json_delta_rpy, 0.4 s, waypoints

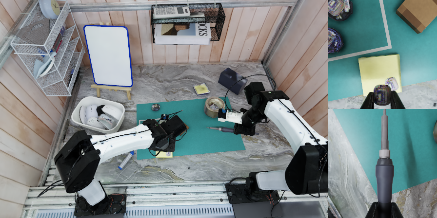R 229 -272 122, 7 19 -98, 93 -38 0, 15. L 208 37 73, 29 -9 -95, -19 -98 3, 19. Camera -141 43 871, 56 -2 -83, -7 -100 -2

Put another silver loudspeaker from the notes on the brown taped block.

{"right": {"position": {"x": -0.1, "y": 0.0, "z": 0.0}, "grip": 0.00}, "left": {"position": {"x": 90.5, "y": -72.9, "z": 3.1}, "rotation": {"roll": 1.6, "pitch": -3.8, "yaw": -33.1}, "grip": 0.09}}
